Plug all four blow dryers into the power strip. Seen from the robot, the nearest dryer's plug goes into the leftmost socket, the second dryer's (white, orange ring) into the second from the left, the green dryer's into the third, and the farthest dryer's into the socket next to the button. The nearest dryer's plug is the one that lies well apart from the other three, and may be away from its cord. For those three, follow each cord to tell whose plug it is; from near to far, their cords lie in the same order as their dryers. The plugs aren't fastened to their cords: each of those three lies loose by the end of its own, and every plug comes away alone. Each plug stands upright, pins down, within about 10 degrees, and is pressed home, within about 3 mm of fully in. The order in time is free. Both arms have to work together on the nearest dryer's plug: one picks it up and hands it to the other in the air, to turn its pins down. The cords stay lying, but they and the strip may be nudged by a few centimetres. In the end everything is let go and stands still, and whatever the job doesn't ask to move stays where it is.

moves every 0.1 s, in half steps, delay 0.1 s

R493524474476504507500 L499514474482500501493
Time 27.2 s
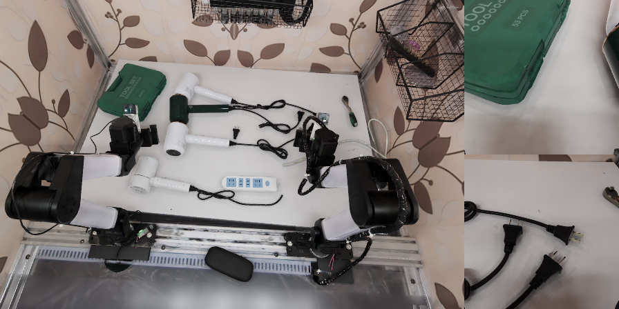C562 R574689376518542589598494483093 L420691378496553585600501504093

R486548451451506516500 L498528450464500502493
R442526457443502525492 L512476445468504497479
R395494475443496533492 L528414455482508495483
R359490480437494533487 L568398453486520491484
R353504473427498531491 L601420439479532489492
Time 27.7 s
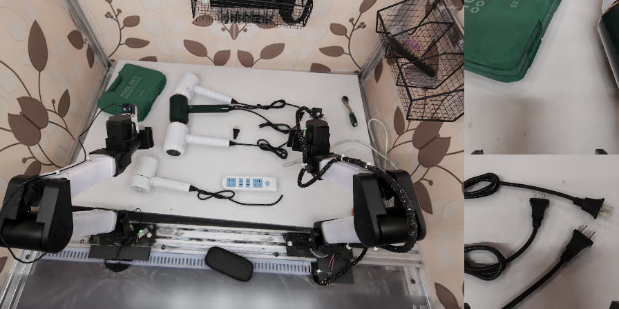C562 R562688374509561578599501487083 L422685372498562579600501501068

R358524460415504522487 L621470419462540492491
R364540448406506512492 L624494408454540494495
R366534452410508504488 L624492408454540498493
R366518462418510498492 L624484410458540500495
R371512484436508495490 L620484413458538504492
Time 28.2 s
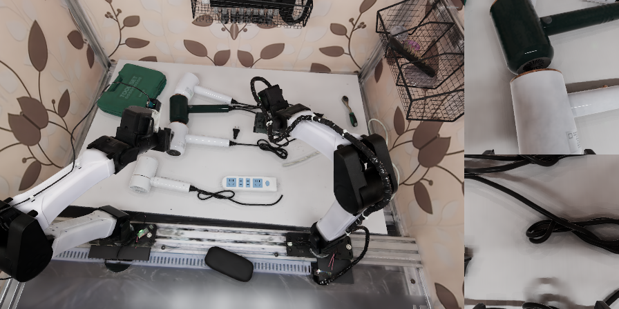C562 R528685377496588547599510490064 L449674359523573564596495472054

R376512500450508494493 L618488413458538506494
R419524490464506492495 L618486417460536510492
R455534480472506491500 L619482421462536512495
R495530468475506489500 L607478433470532511494
R505518476484506493500 L594478444474526509500
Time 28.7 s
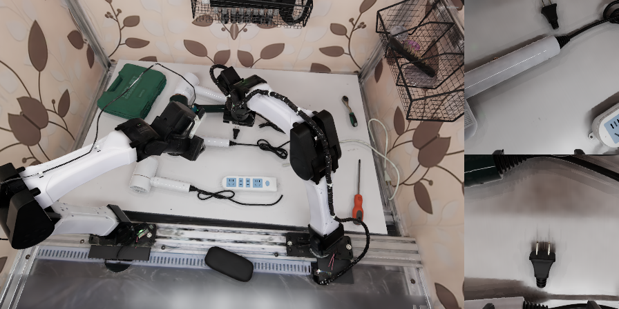C562 R505687382496596527599507488055 L477669345535586537583489446042

R505510482490504494500 L564484459482518509500
R503506484492502496500 L547488472486512507500
R503506486492502496500 L519494481492506504500
R501506486494502496500 L505496488494502502500
R502506490494502496500 L498494492
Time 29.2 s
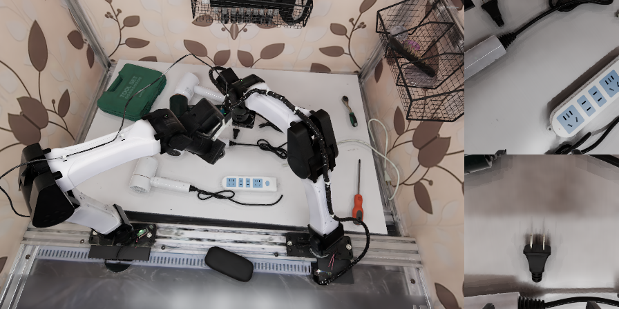C562 R506688380498597524599505486055 L490667339536590526577487437040

R500506492 L498494494
R500504496 L500494496
L500492496
L500492498
L502494500
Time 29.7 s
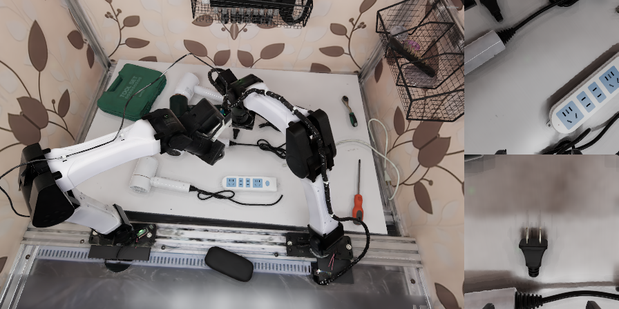C562 R506689379500598521599503485055 L489667339536590525577487437040

hold
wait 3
R496516510
R493530520498500500500
R489554533496500498500
R488570539494502496500
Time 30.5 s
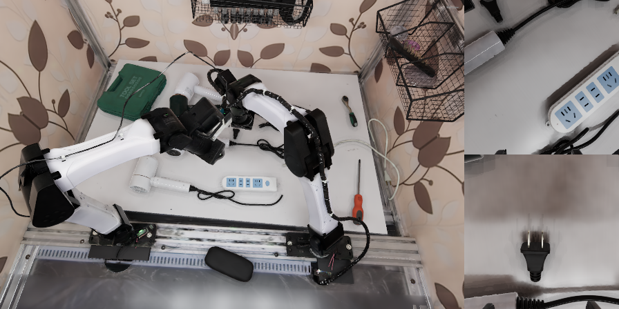C562 R505691380501598520599502485055 L489666338536590525577487437040

R495566532494502496500
R501554522494502498500
R507536514496502498500
R507524516
R505514514
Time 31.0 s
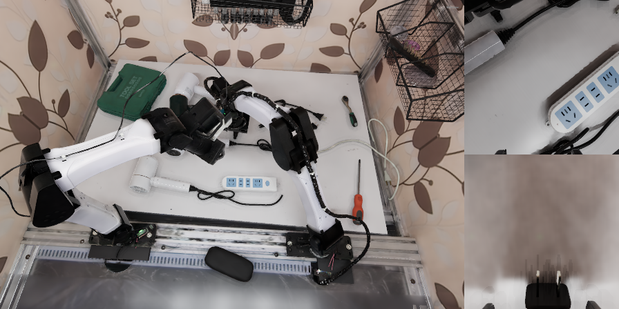C562 R503704383504599515599498485055 L489666338536590524577487437040

R505508512
R504504510
R504504508
R506504508
R506504508
R506504506
